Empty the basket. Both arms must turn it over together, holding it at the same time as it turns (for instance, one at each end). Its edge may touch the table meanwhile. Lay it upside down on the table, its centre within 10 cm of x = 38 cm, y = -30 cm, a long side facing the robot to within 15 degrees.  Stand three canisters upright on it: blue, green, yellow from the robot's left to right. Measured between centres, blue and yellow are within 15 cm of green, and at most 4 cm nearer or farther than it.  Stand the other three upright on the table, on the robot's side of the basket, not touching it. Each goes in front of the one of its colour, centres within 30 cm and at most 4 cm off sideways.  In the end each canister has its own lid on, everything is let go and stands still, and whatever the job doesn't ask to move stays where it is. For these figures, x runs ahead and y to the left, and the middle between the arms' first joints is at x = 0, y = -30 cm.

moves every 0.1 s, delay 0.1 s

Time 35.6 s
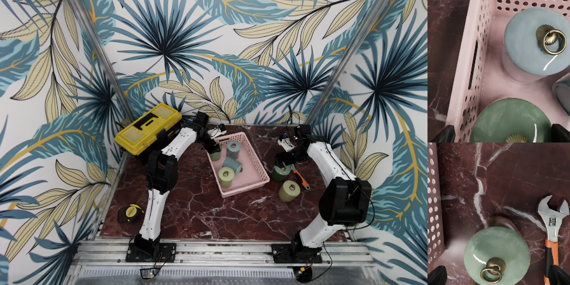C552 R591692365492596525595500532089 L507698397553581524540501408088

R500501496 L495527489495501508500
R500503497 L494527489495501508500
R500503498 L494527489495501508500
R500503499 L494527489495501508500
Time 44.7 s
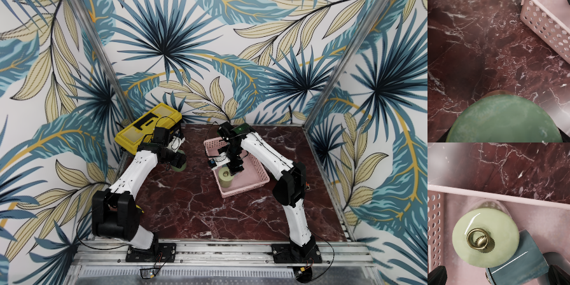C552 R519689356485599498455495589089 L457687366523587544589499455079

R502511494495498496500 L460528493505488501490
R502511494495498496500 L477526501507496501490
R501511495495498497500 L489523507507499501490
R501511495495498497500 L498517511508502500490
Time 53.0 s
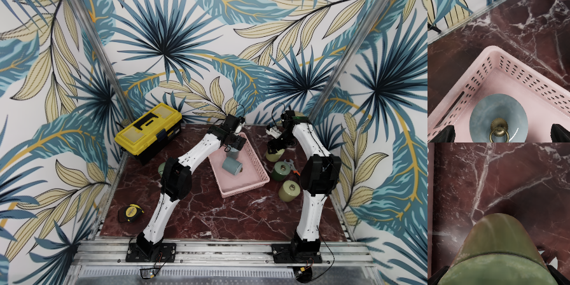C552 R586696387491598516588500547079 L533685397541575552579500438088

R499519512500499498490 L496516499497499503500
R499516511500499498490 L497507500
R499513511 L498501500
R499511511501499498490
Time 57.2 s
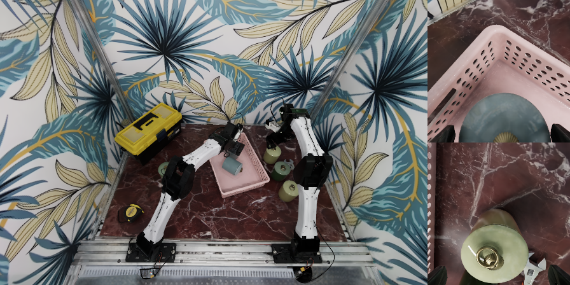C552 R585692393493599514588500548088 L532699399539575553580501440088

R501499493 L500525498496501503500
R501499495 L499522498496500503500
R501499496 L499511498
R500499497
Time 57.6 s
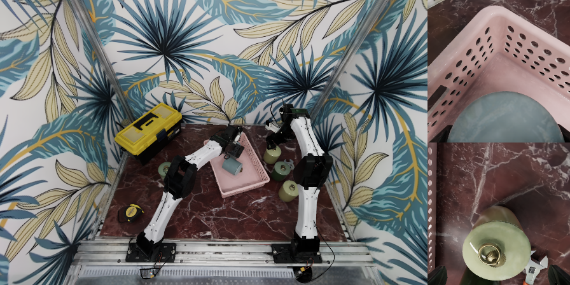C552 R585692392493599512588501548088 L532706399537578550580501439088

R500498499 L500496499
R500496500 L500496499
R500494501 L500496499
R500495501 L500495499
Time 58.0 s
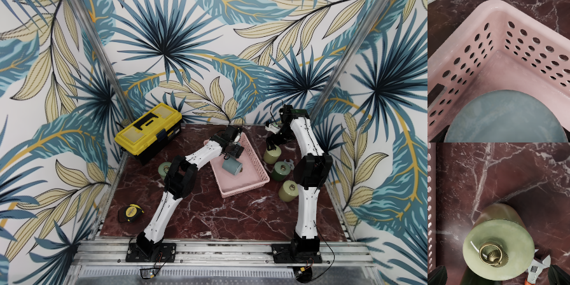C552 R585693391493599510588502548088 L532706398537578550580501439088

R500495502 L500495500
R499495501 L501495500
R499495501 L501494501
R500495501 L501494501
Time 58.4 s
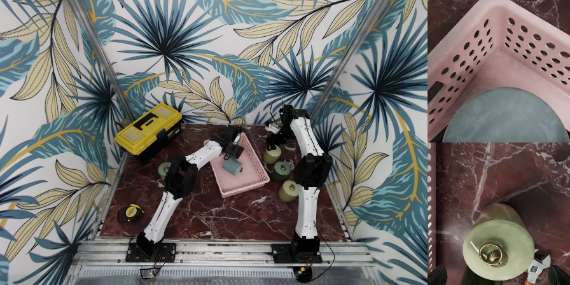C552 R585693391493599510588501548088 L532707398537579549580501439088

R500496500 L501494501
R500497501 L501495501
L501495501
L501495501
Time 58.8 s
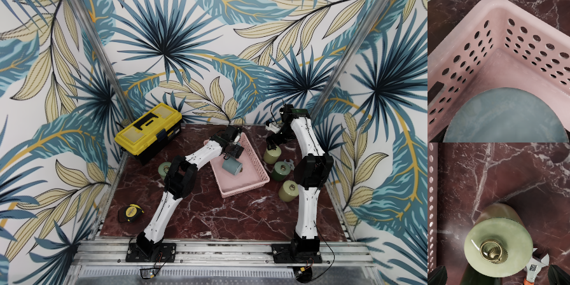C552 R585692391493599511588501548088 L532706398537579549580501439088

L501496500
L500497500
L500498500
L500498500
L500497500501500499460
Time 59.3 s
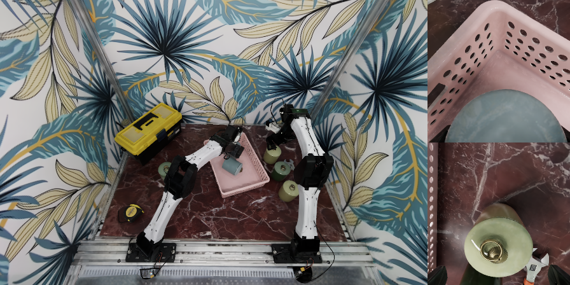C552 R585692391493599511588501548088 L532706398537579550580501439088

L500497500501500499460
L500497500501500499460
L500497500501500500460
L500489499501500499460
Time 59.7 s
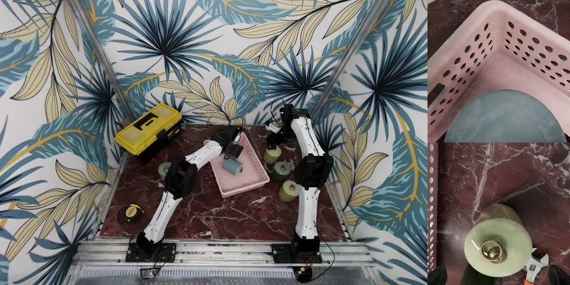C552 R585691391493599511588501548088 L532706398537579550580501439079

L500481499
R493493500504500501500 L500467499503501497490
R487484501509500501500 L501452500506501496490
R470481493515495506500 L492429503510500493490
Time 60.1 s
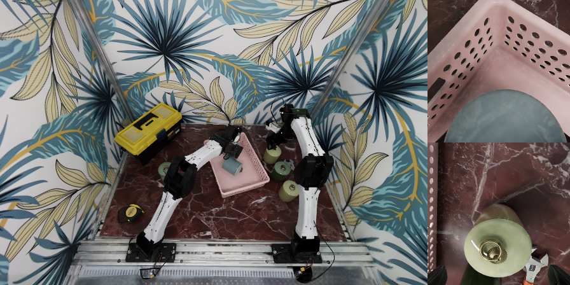C552 R585692391493599512588501548088 L531705397536580548579501439079

R454478488521489511500 L483410505513500490490
R439482481527481519500 L458413504512493491490
R430486482532475525500 L436427504510487494490
R424496477533471529500 L421455502504481497490
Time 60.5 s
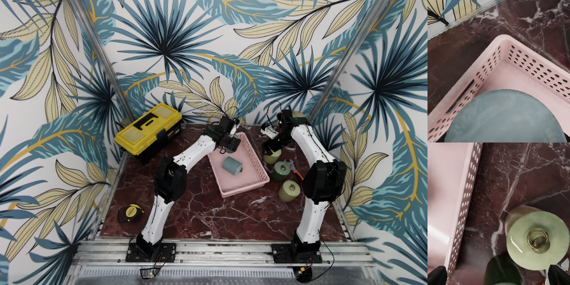C552 R573689380482596523582501557088 L524684396540574554581500441079

R419500474534469531500 L417476502501477500490
R424505474530472527500 L416492501499476501490
R431505476526477523500 L417498498498477501490
R448506487519485516500 L416499498499477501490
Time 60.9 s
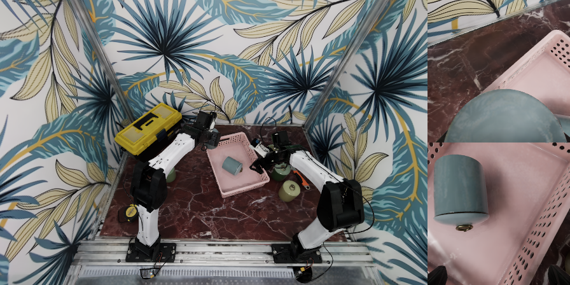C552 R553695366453582534563504577088 L496677395527575561592500460079

R463509492512492511500 L415498500500476500490
R478503499508497507500 L418503502501475501490
R487499500505499505500 L421509503502475501490
R492496502503499504500 L435524505503484501490
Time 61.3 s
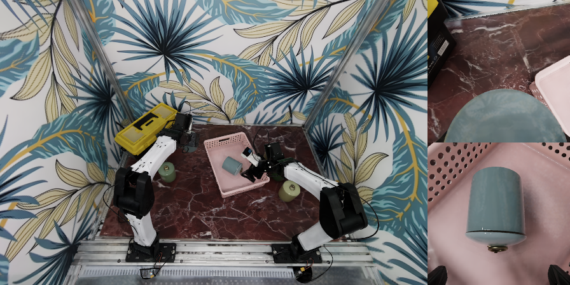C552 R543699361444575536555501583088 L469680392510579561599500484079

R494496501502499504500 L446533507506491500490
R495497499502499504500 L466533510507497500490
R494497499502499504500 L482528513508500499490
R495498499501499503500 L497516517510502499490
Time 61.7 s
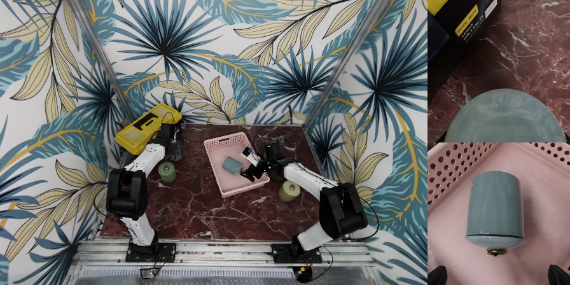C552 R542699362443574537555500584088 L449695388500582557600502498079

R495498499501499503500 L503513519510502499490
R496498498 L504514517508502500490
R497499498 L503515515506501500490
R499500498 L503516513504501500490
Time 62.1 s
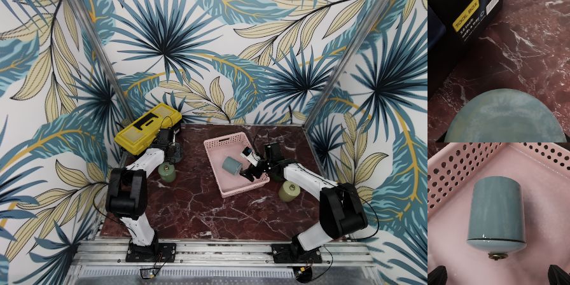C552 R541698362441572538554500584088 L449700389501580561600501497079

L503516512503501500490
L502514510503501500490
L502514510
L502511509
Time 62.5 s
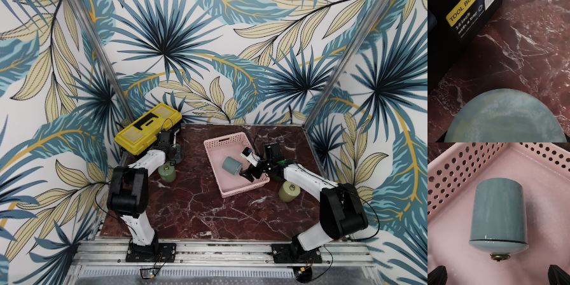C552 R541698362441571538554501584088 L449703390501579561600501497079

L503509510
L503506510
L503505510
L502506510
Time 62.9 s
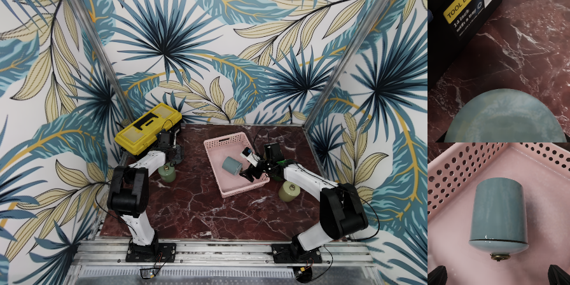C552 R541698362441571538554501584088 L449704390502579561600500497079

L502506509
L502505508
L502501505
L501498504
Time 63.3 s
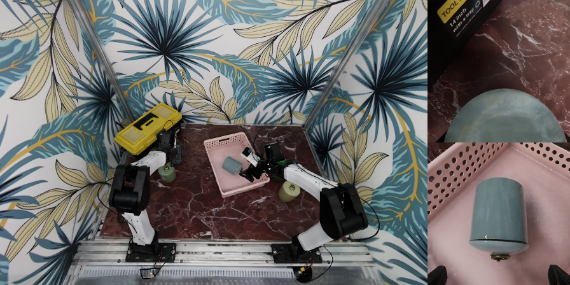C552 R541698362441571538554501584088 L449706391502579562600501497079

L500498502
hold
hold
hold
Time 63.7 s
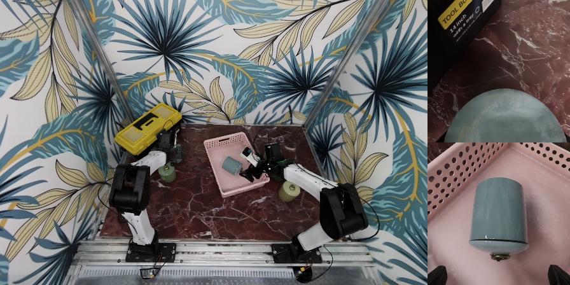C552 R541698362441571538554501584088 L450706392502578563600501496079

hold
R497502504500502500500 L500500500499500500514
R494505508501502500500 L500499500499500500511
R487512513501503500500 L500493498498500500510
R482519517501503500500 L499488494496500501500
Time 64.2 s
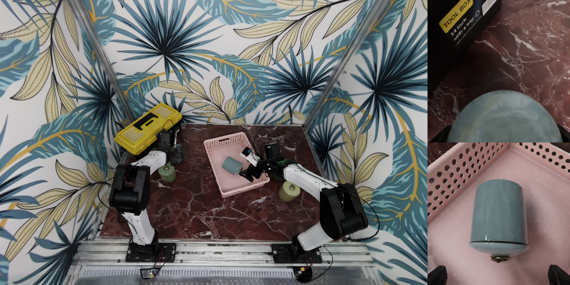C552 R540698362440571538554500584088 L450705393502577564600500496088

R478529520500503499500 L499477491495500501500
R477531522500503499500 L499468488494500501500
R478527523501503500500 L498464489495500501500
R479521524503503500500 L498467489496500501500
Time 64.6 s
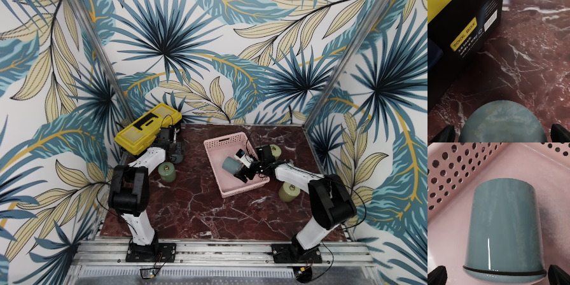C552 R535706364441572536554502584088 L450699394502576565600501496088

R483515520503502500500 L498484488495500501500
R486511518502502500500 L498499486493500501500
R491505515502502500500 L498506486493500501500
R494503513502502500500 L498505487493500501500
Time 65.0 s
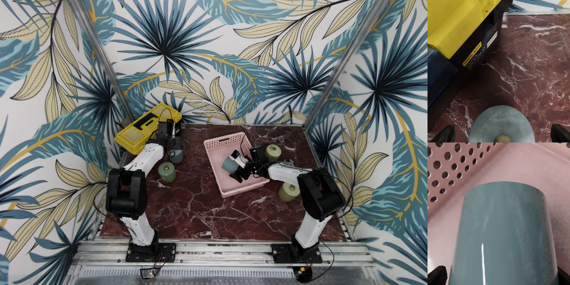C552 R530712367441572537555502584088 L450689395502574567600500496088

R496502511 L498504489494500501500
R496503509 L499504489495500500500
R496504509 L499503490495500500500
R496504509 L499503491496500500500
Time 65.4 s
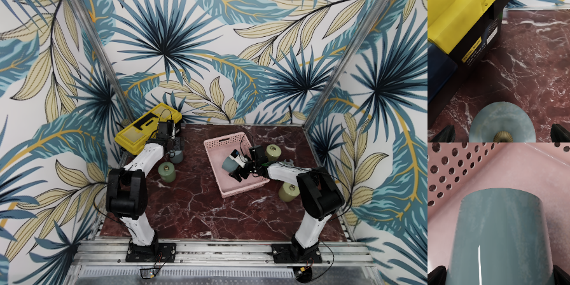C552 R530712368441572537555502583088 L450690394502576565600501496088

R497503507 L499501493497500500500
R499502504 L500499496
R499500502 L500498498
hold
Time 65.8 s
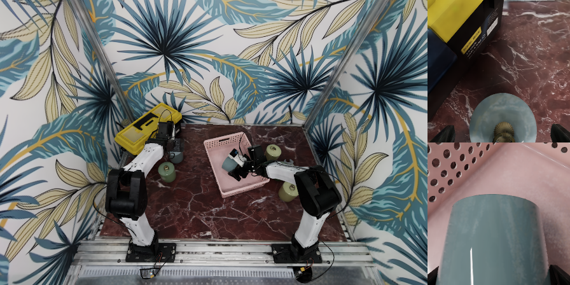C552 R529713370442572539556501583088 L449691392502578562600501496088

hold
hold
hold
hold
R500500500500500500460
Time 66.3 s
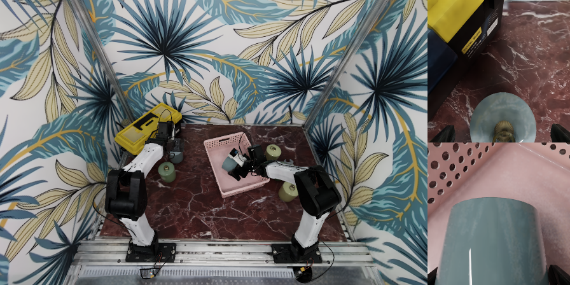C552 R529713370442572539556500583088 L449690392502578563600501496088

R500500500500500500460
R501499500500500500460
R501499500500500500460
R502493498498500500460
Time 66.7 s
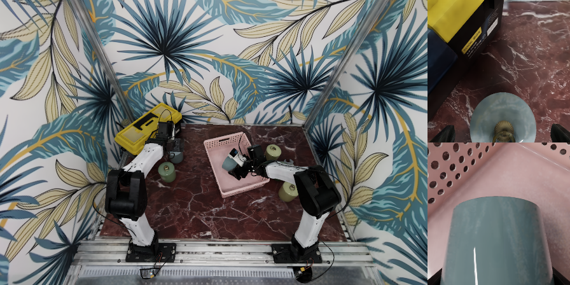C552 R529713370442572539556500583079 L449690392502578563600501496088

R503485496497500499490
R503471494497500499490
R503456493497499499490
R514434486
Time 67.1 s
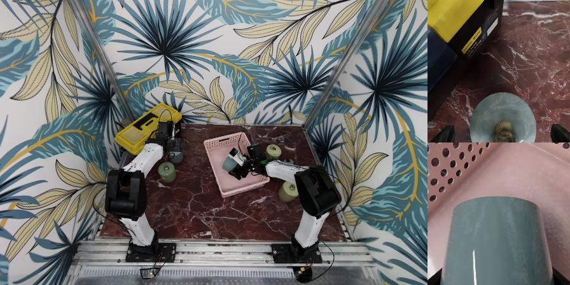C552 R529712369444575535556503583079 L449690392502578563600501496088

R523413483502498501490
R539414474502496495490
R552427468500493489490
R560450460494489476490
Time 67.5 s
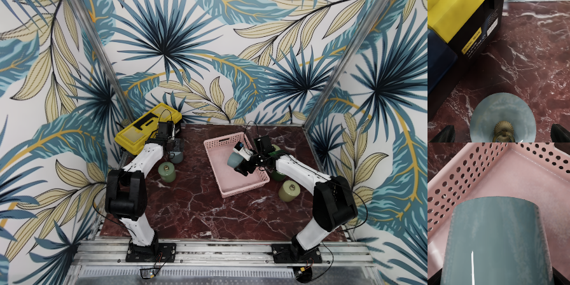C552 R536692365447578534556502583079 L449690392502578563600501496088

R565469452488486465490
R572477446486484460490
R581479442485483458490
R590485438484485459490
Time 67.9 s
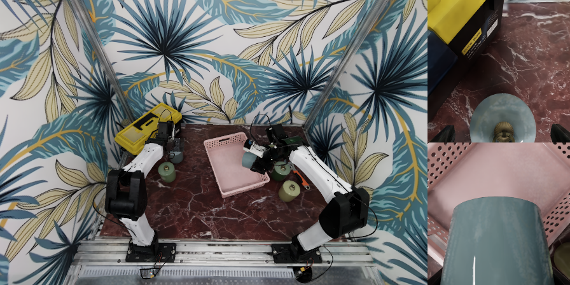C552 R554680356469592524547493588079 L449690392502578563600501496088

R594483437485486459490
R594479437486485461490
R592474438488485461490
R592475439487485460490
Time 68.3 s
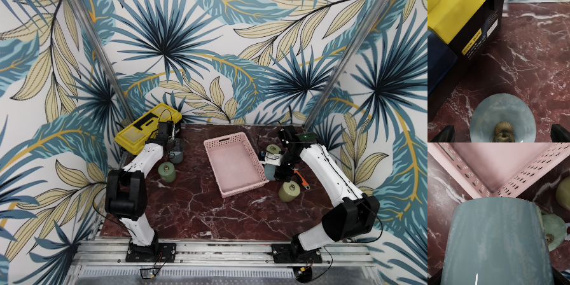C552 R579677342504600509534490594079 L449690392502578563600501496088

R593478438486485458490
R593485439483485453490
R591489443482484449490
R583500449484485455490
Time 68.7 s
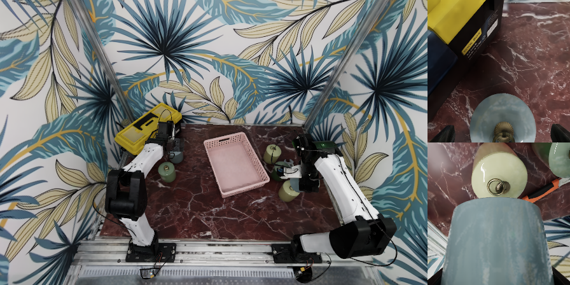C552 R604674327540592502519489598079 L449690392502578563600501496088

R579508456487488462490
R564528467493492474490
R550544477497495483490
R530550488498496489490
